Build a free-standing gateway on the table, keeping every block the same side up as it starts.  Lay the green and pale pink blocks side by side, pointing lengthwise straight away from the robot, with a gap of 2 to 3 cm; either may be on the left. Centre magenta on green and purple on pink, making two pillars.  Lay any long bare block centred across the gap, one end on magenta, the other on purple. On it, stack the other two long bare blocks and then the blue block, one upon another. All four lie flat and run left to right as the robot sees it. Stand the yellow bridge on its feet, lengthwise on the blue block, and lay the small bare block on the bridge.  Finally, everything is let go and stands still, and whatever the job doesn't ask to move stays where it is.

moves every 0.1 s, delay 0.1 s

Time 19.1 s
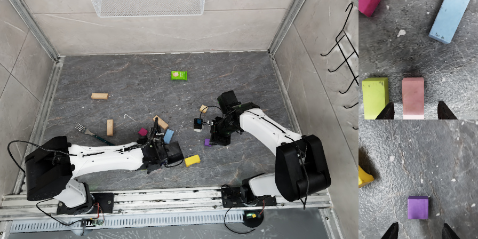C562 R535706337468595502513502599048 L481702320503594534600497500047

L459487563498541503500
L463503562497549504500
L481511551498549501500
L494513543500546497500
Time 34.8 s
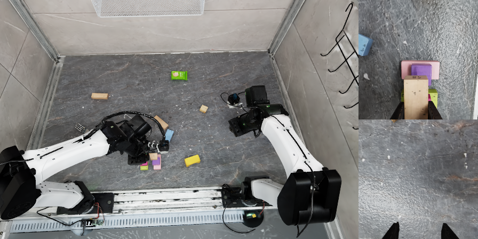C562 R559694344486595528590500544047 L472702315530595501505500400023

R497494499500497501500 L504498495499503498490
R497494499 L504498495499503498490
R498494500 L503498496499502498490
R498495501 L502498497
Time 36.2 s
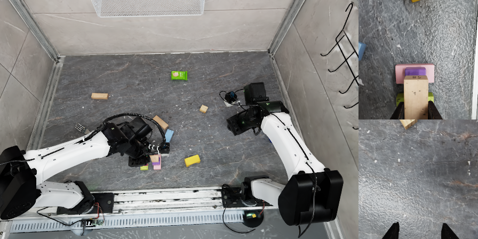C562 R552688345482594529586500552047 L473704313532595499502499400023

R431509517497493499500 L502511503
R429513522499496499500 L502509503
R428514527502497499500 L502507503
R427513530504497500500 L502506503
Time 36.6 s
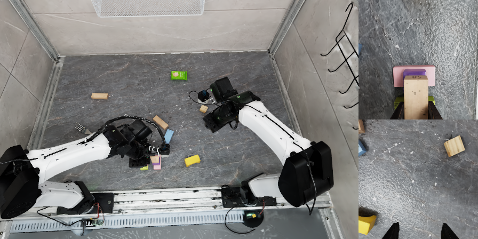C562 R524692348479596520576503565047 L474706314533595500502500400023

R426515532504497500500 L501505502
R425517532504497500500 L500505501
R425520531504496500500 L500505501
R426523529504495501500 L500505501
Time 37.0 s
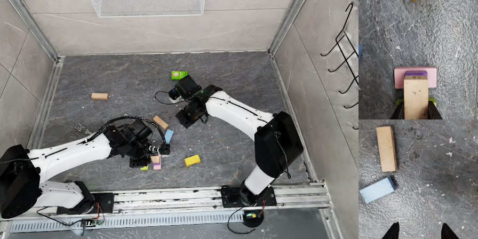C562 R502697355477596519570502572047 L474706314533594500502500400023

R440524524503496501496 L499504501499499501528
R454525519503498500500 L499502501499499501528
R474522513 L499490501499499500519
R485520509 L499479500
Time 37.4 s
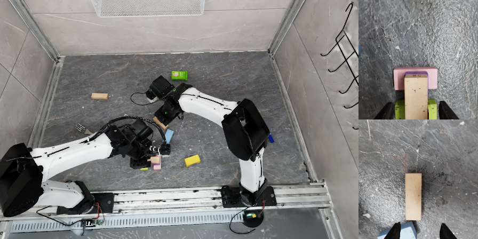C562 R485704359475595518565503576044 L474707314532595500502499400050

R494514507503502500500 L495457503500495500500
R496510507503502500500 L491437506500490499500
R498509505 L469446516501474499500
R499509504 L445466523499459501500
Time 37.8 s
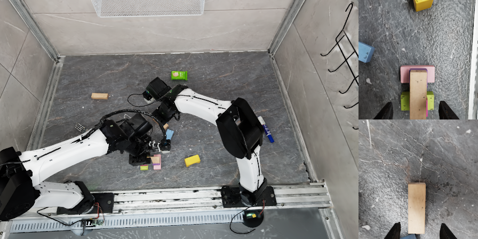C562 R483705360474595519565502576044 L474693316536593504509501400050

R500510503 L426491526496449504500
R500510503 L422503527495447505500
R500509502 L423507528496448504500
R501508500 L424505530498450503500
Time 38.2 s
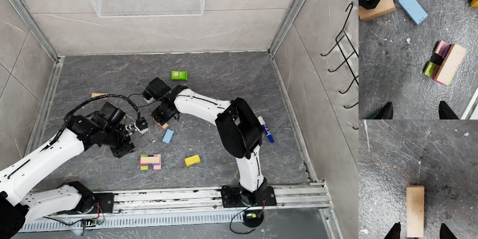C562 R482706361475594521566501575044 L451691326529594518559498419050

R502505499 L425504531499454502500
R502503499 L426502531500459502500
R501501499 L439501526500471502500
L452501522500481502500
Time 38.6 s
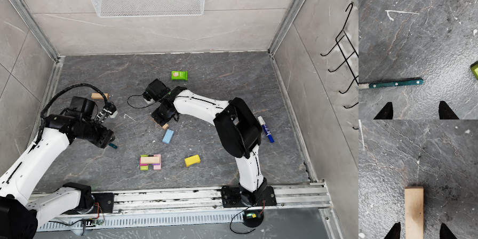C562 R483708361476595521566500575044 L428693335517595527589497455050

L473498515501491502500
L487493512503497502500
L496489510505501501500
L496489509505501501500
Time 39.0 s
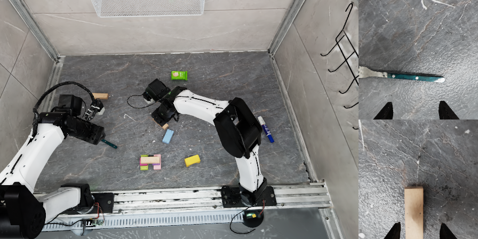C562 R483708361476595521566500575044 L422695336514596525592496462050

L496490508504501501500
L496490508504500501500
L497491506504500501500
L498494503
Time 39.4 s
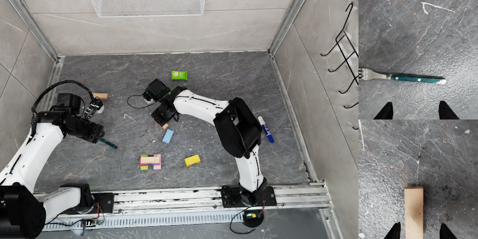C562 R483708361476595521566500575044 L421693338514595528592498461050

L499497501
L499497501
L499498501
L499498501
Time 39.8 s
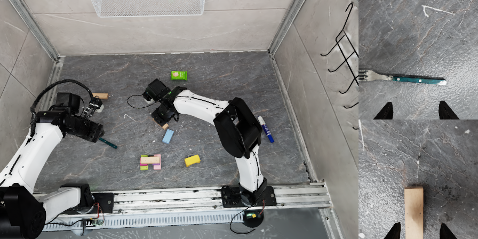C562 R483708361476595521566500575044 L421693338514595529592498461050

hold
hold
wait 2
R496509499 L498494505500494500500
R490517498 L498488509500489500500
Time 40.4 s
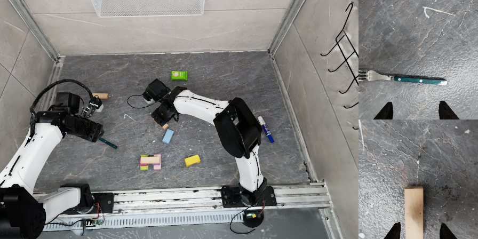C562 R483708361476595521566500575044 L421692339513595529592499461050

R491523498 L495489523501475499500
R493523500 L494496531500463498500
R497514503 L491508539500453498500
R497506506 L490510547502447498500
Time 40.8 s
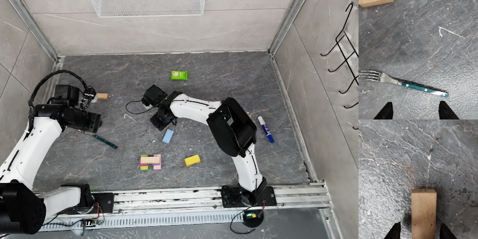C562 R482716358478596518565501576044 L419688348505594534599499488050

R496501507502500503500 L487511553504443500500
R497499506 L486510556506441501500
R498499505 L485512556507440502495
R498500505 L483514553507440503495
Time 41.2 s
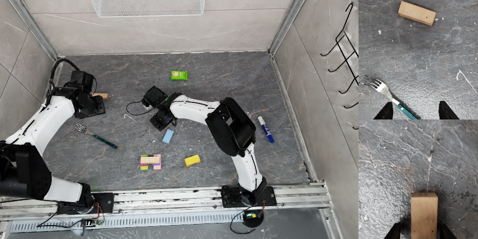C562 R481716359477595519565501576044 L416691366486593534592500539049

R498500505 L483517551506440504500
R498500505 L482519547504440505500
R499499504 L483524541501441506500
R499499503 L483527534499441507500
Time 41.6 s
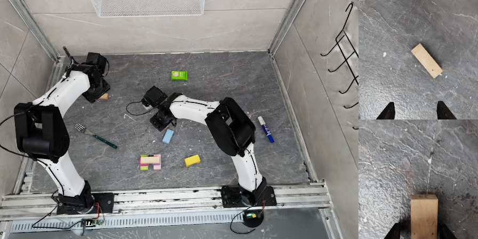C562 R480716359476595520565501576044 L411695389467590528556495582046

R499498502501500500471 L484530520496448507500
R500498501501500500471 L485532506494455507500
R500489501500500500485 L487529488491468507500
R500480501500500500491 L490526479490479506500
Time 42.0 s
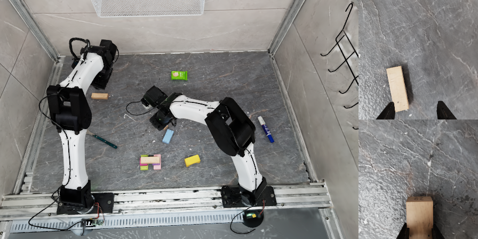C562 R480716360476595520565501576024 L409702403457589516516490598046

R498462491500495500491 L491519474489488506500
R496445481501489500492 L492513478490493506500
R492440459501479501490 L493511482491496505500
R487437440501471502490 L493512484491497505500
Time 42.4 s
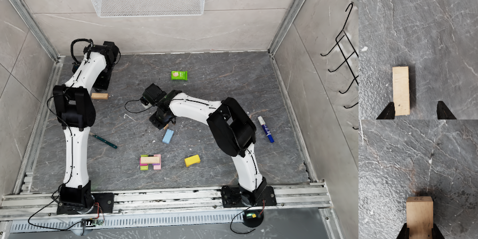C562 R480709357477596518560500580024 L408703401456589510507492599046

R483444426501466503490 L494514484491498505500
R487457419499463501490 L494514484491498505500
R492473417498463499490 L495512486492499504500
R494480419498464498490 L496508489494499503500
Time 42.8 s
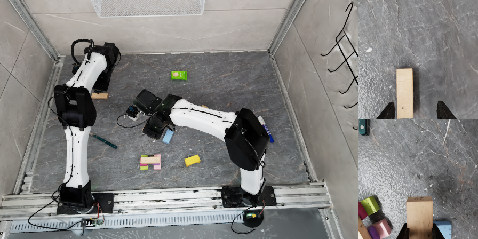C562 R473696335469595509528500596024 L407706399453588505506497600046

R496489431499469499490 L498504492496500502500
R497494444499474500490 L499503495
R501499466499483501490 L500503497
R502501480500490502490 L501502499
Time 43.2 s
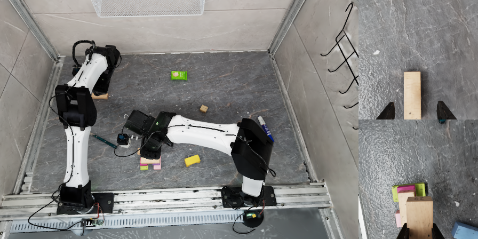C562 R472697316471596499500501600024 L407706397452588502505500600046

R502496491500495503490
R500491495501497504490
R498486496501498504490
R498486496500498504490
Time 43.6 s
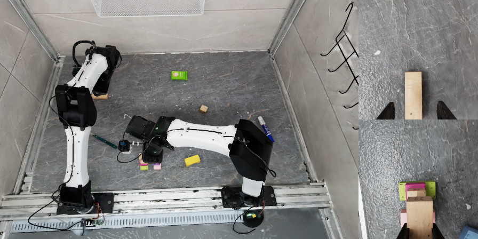C562 R473700316472596498497501600024 L407706397452588502505500600046

R499486496500498504490
R499486496500498504490
R500487496500499503490
R500491497
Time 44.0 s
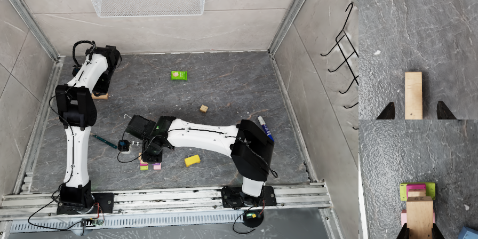C562 R472697315469595498496501600024 L407707397452588502505501600046

R501497497
R501501497
R502502498
R502502498
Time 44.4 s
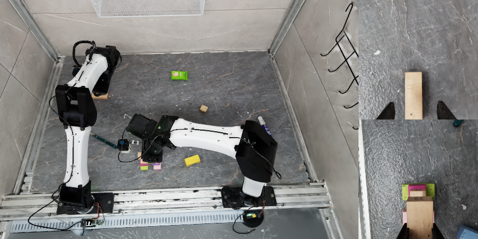C562 R472696315468595498496501600024 L407707397452588502505501600046

R502502499
R501502500
hold
hold
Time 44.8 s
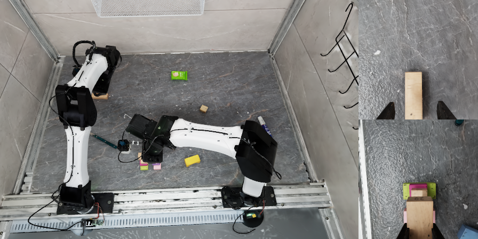C562 R472696314468595497496501600024 L407707397452588502505501600046

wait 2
R499510499 L500501499500499494500
R497518498 L499501499500499489500
R497523499 L499506498499499485500
R496524501 L498508499500499482500
R495520503 L499508501502500486500
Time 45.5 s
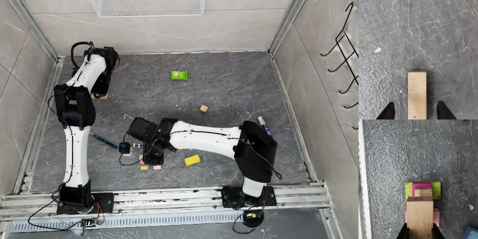C562 R473700313469595497495502600024 L405711395459591498503504600046

R495517503 L503507504504501490500
R495513503 L507502508506502493500
R495511503 L507498511507502494500
R496510503 L507497510507502495500
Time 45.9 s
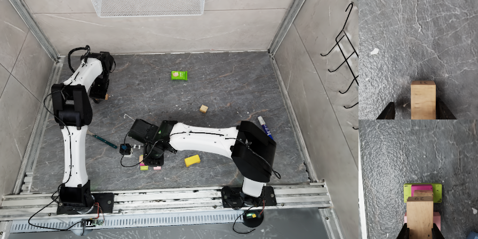C562 R473701313468595497495501600024 L405716393464593495503506600046

R497510502 L506499510506501495500
R498510502 L506498510506501495500
R498510502 L506498510505501495500
R499509502500501499528 L506498509505502495500
